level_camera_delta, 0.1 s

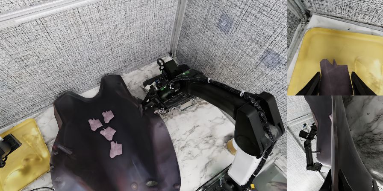R -9 573 300, -83 47 -30, 54 81 -22, 11. L -607 699 179, -49 79 37, 66 6 75, 52. Camera 752, -1 85 53, 100 1 0

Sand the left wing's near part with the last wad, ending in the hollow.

R500500500500500500490 L547437500495506505459
